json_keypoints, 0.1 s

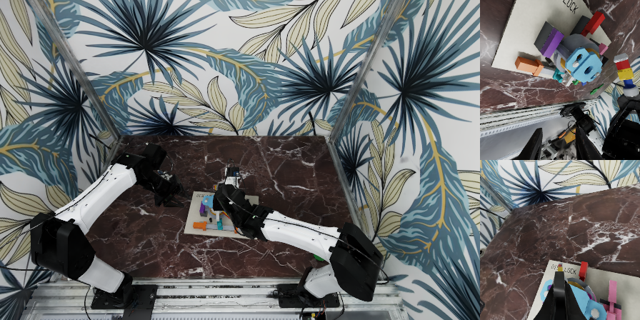R 304 -10 191, 80 38 -47, 22 -91 -35, 9. L 262 113 181, -9 -61 -78, 52 -70 49, 32. Camera -113 -65 890, 62 -1 -79, -1 -100 1
{"right": {"points": [208.6, -55.0, 247.8, 301.1, 3.2, 196.3, 307.6, -23.1, 186.3]}, "left": {"points": [272.6, 186.9, 275.6, 275.2, 94.9, 194.2, 248.1, 131.7, 168.6]}}

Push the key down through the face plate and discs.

{"right": {"points": [212.3, -58.2, 271.8, 296.1, 2.4, 210.1, 302.4, -15.6, 204.2]}, "left": {"points": [247.2, 192.5, 277.5, 248.9, 108.8, 187.6, 223.6, 149.1, 165.0]}}
